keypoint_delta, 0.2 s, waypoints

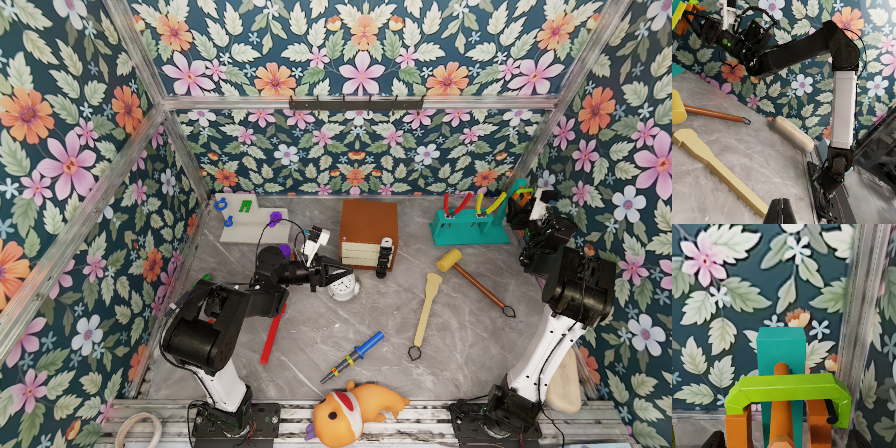R 570 713 679, -3 -3 100, 100 0 3, 61. L 23 673 408, 100 -5 1, -2 -56 -83, 0. Camera 889, 0 77 64, 100 1 0

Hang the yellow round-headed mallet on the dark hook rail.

R500509460496502500504502500 L500499499500500504500500504
